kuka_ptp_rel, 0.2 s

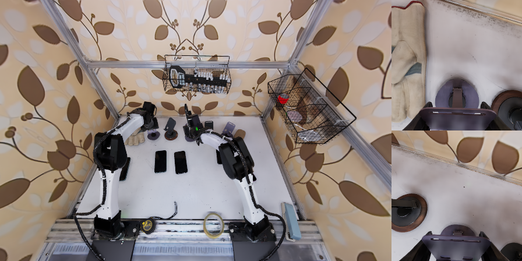R joints 30 133 100 -6 6 4, 550 -8 90, 73 30 -62, 38 -92 0, 57. L joints -11 135 116 -47 -14 -25, 558 249 85, 46 17 -87, 32 -95 -1, 57. Camera -59 -56 801, 64 1 -77, 1 -100 0

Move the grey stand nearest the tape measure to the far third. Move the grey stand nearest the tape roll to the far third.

R: PTP_REL {A1 -0.03, A2 -0.03, A3 -0.03, A4 -0.03, A5 0.00, A6 -0.18}
R: GRIP(44.4)
L: PTP_REL {A1 0.07, A2 -0.09, A3 -0.26, A4 0.20, A5 0.19, A6 0.37}
L: GRIP(44.2)
